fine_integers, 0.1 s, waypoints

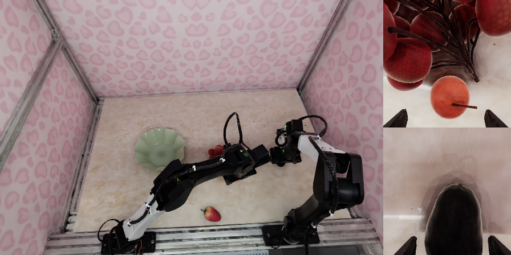R 306 -344 25, 18 1 -98, 1 -100 0, 73. L 235 -133 56, 24 -7 -97, 29 -95 14, 78. Camera -136 47 949, 57 0 -82, -4 -100 -3
30598,-34364,2527,-31238,-205,-2865,7284,23488,-13303,5558,29771,4715,3463,7845

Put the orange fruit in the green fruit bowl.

31093,-33742,8555,-30569,-3246,-4195,7348,24376,-14005,2272,29600,4413,3440,7734
